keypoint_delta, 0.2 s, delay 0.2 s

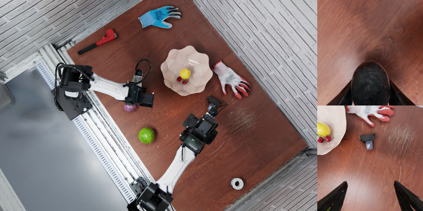R 192 1294 126, 28 88 38, 81 0 -59, 89. L -114 1411 312, 3 91 42, 97 8 -23, 53. Camera 1443, 0 99 16, 100 0 0

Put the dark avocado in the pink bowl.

R500500500496500503504500497 L559399532536493464571500514
